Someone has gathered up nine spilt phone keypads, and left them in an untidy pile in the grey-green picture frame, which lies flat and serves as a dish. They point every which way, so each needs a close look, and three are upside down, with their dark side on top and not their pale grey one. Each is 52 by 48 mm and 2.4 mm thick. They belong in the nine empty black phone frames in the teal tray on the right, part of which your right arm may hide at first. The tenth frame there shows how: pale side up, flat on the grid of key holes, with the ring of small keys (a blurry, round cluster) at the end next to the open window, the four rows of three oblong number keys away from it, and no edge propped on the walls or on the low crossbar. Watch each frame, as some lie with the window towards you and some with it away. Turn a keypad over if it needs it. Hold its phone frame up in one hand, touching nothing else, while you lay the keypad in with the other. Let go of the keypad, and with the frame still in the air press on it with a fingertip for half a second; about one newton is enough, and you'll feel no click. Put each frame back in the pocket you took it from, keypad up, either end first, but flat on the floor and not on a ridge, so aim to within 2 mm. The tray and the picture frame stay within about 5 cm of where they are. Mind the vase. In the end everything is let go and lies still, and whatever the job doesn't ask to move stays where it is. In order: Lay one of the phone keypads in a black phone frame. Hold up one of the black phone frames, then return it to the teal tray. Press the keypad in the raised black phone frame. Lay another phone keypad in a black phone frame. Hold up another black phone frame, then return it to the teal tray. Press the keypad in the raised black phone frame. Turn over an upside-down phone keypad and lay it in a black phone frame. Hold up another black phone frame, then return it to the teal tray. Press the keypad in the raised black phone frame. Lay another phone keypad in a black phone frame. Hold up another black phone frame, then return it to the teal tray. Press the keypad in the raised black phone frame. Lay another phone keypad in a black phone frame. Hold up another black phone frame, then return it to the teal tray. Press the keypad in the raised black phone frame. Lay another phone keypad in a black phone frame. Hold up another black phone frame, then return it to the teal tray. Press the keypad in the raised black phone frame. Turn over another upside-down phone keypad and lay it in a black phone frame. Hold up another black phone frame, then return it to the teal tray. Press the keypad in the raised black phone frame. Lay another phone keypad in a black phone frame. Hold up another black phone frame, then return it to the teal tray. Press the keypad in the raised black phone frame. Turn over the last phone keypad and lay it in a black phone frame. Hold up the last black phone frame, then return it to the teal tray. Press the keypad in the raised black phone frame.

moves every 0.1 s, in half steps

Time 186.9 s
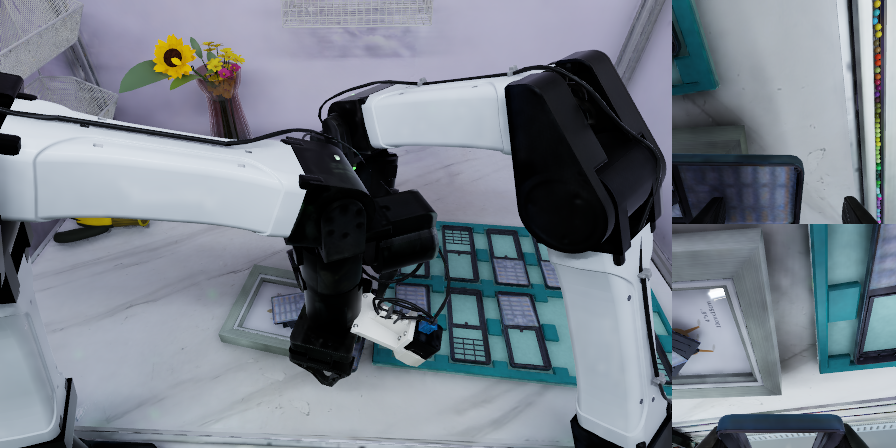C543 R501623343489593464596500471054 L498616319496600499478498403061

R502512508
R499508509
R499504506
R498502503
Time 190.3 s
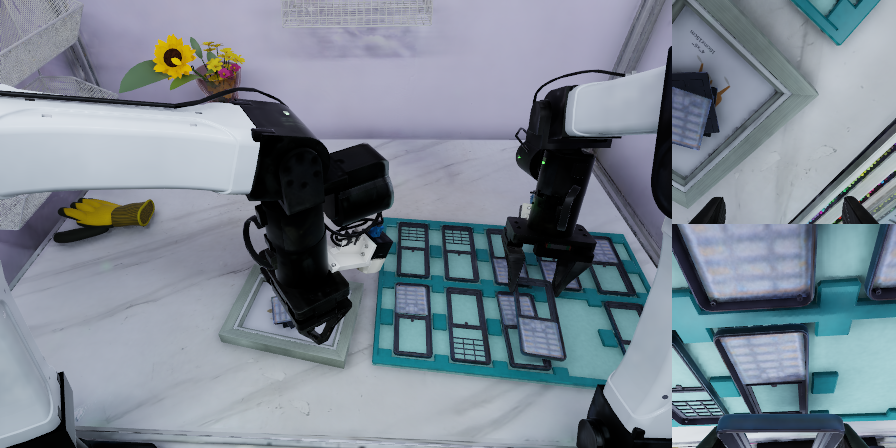C543 R568628349493594467598501481054 L489611331499600497558498419061

R594518494500490500490 L478528526498454503500
R591526494497488501490 L476530530497448505500
R569530496500486500490 L476530534498444503500
R552532498500486500490 L477532535497442505500
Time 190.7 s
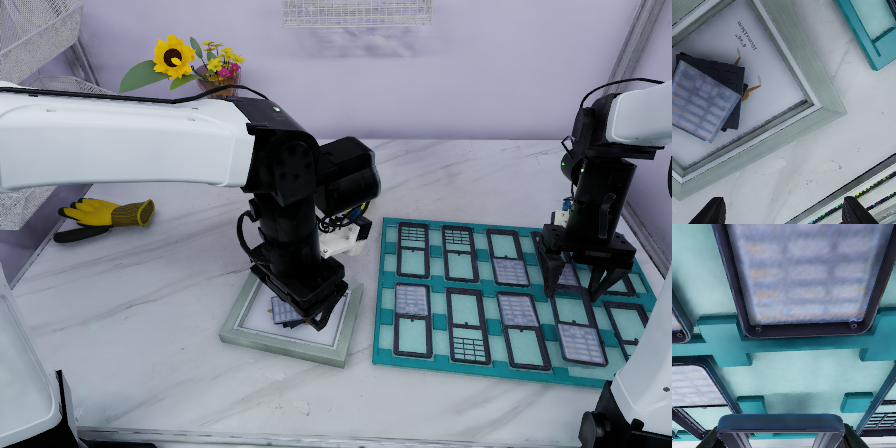C543 R581632349493594466598501482054 L486612336500600497576498435061

R528520500500488500490 L476538534497442505500
R515512495499492502490 L477540533496442507500
R505506491499494502490 L475544532496440507500
R503502490 L474546533495440509500
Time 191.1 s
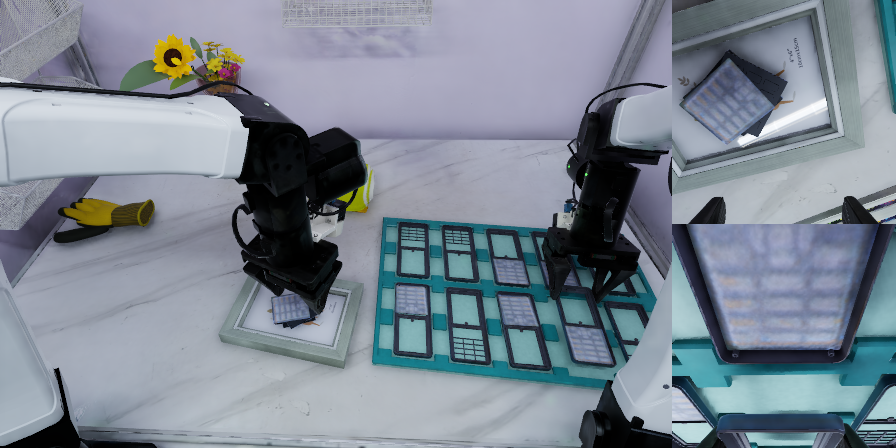C543 R583634350494594467599501487054 L484613342502600498591497459061

R502502489 L474550533495440509500
R501502487 L474550533495440509500
R500500488 L478544522495456509500
R502498492 L477544519495460509500
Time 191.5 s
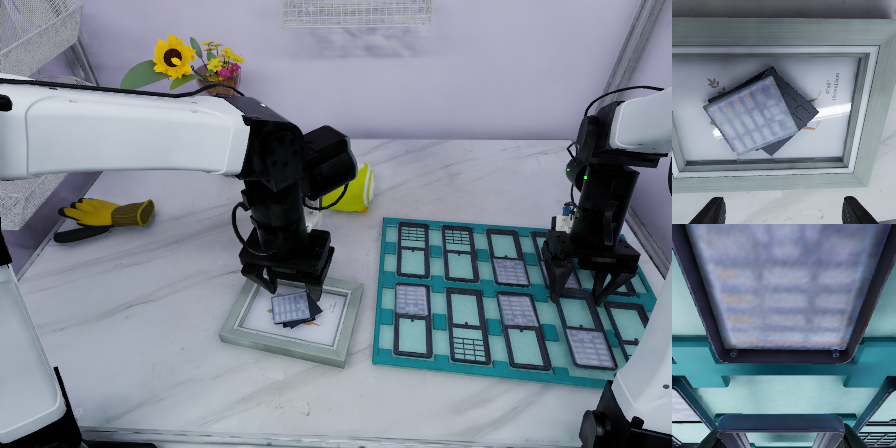C543 R583634349494594466599501488054 L481616347503600498598496483061

R502496497 L478544518495462509500
R502496497 L477544517495462509500
R501496498 L478542510494472510500
R500496500 L479542509494472510500
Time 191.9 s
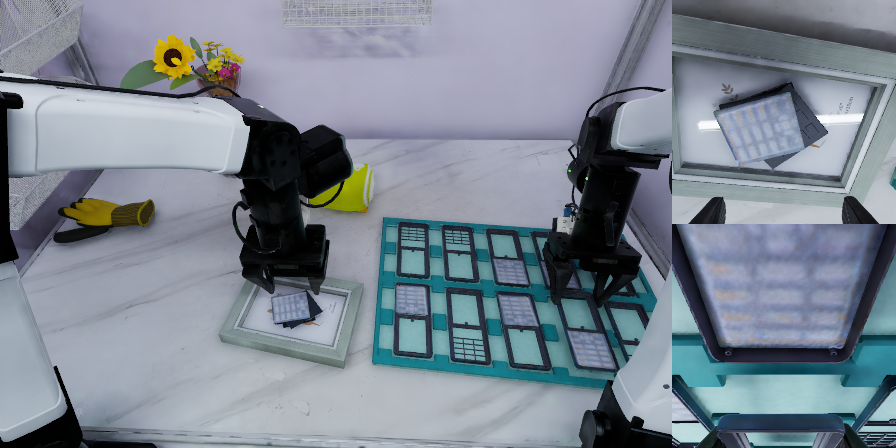C543 R583634348494594465599502488054 L480617349504600498600496498061

R499496502 L481544510494470510500
R499496502 L480544511494468510500
R500496500 L478544510495464509500
L478544506495462509500
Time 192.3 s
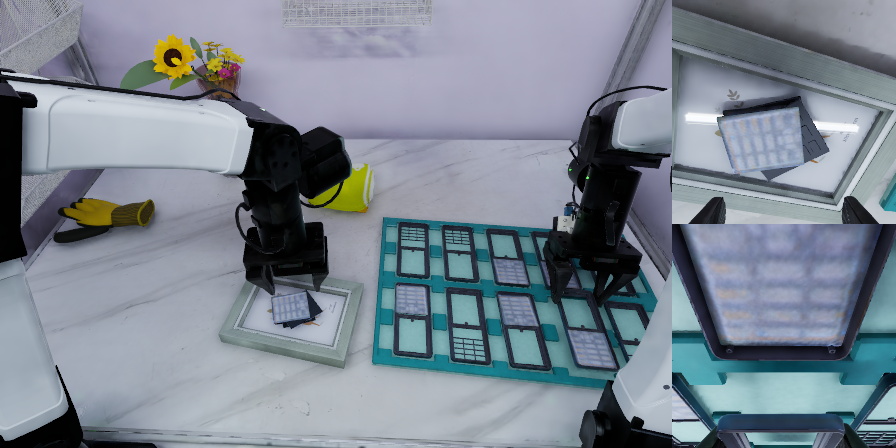C543 R583634349494594466599501488054 L480619351505600498599496512061

L480540502495472509500
L481536501494482510500
L482534499494490510500
L482534499494492510500
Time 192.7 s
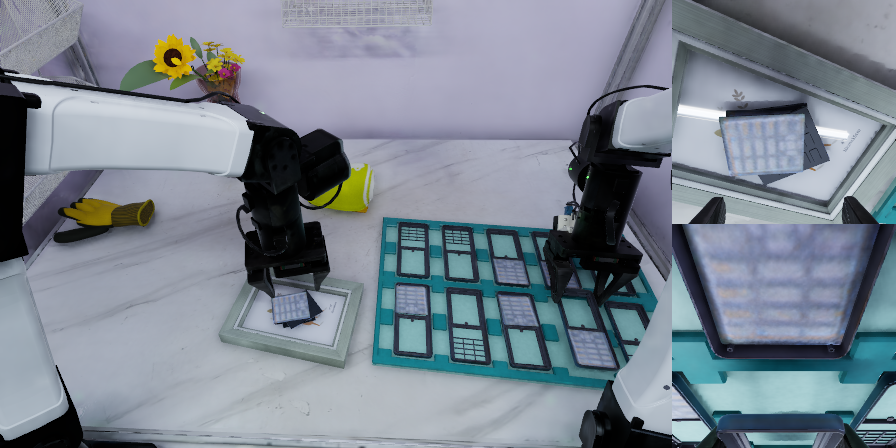C543 R583634349494594466599501488054 L480620351505600498598495520061

L482532499494494510500
L482532499495496509500
L482528499495496509500
L487518499497498505500
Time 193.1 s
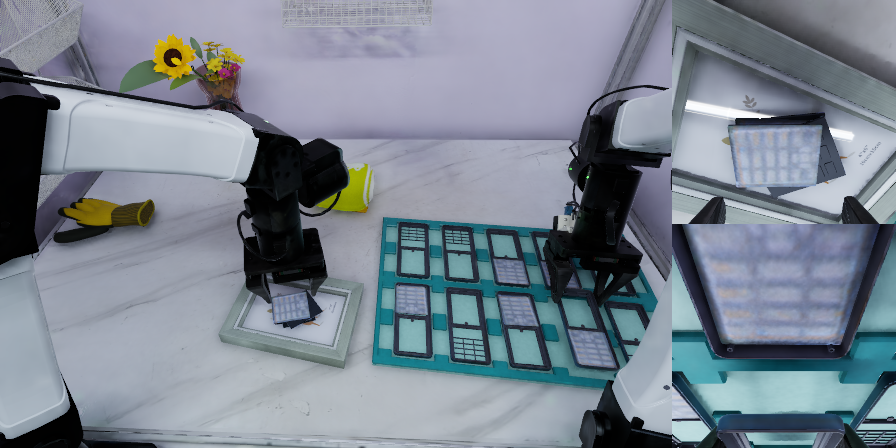C543 R583634349494594466599501488054 L478624351502600496597499523061

L496506500
hold
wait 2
R500510500 L498514499
R500516500 L497524501
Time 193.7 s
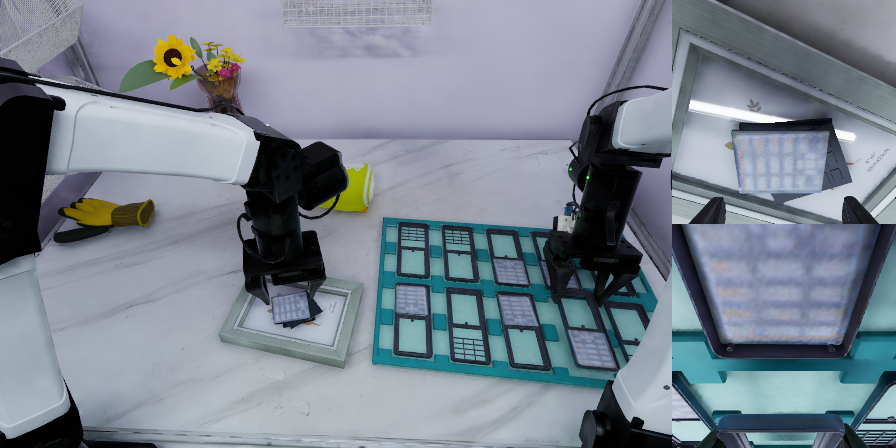C543 R583634348494594466599501488054 L477625351501600496597500523061

R500518500 L497526501
R501520505 L501524505
R502520508 L503522506
R502520508 L503520506
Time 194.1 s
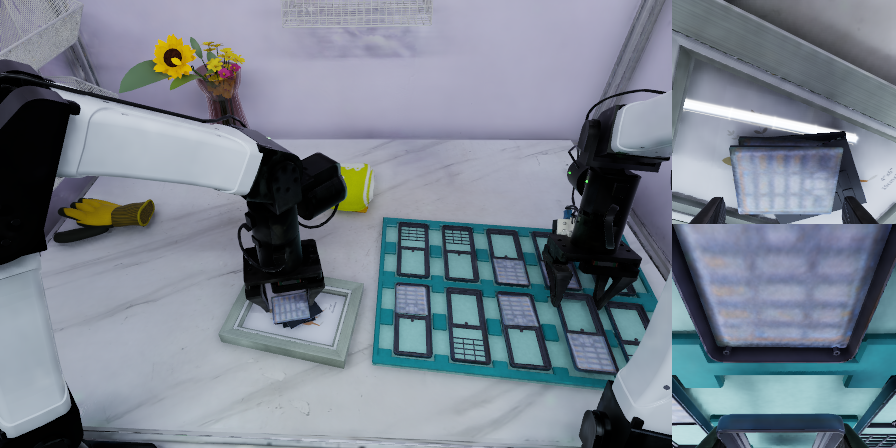C543 R583635348494594466599501488054 L477629351501600496597500523061

R503518506 L501518505
R501518505 L501516505
R501516505 L501510505
R501516505 L501506503
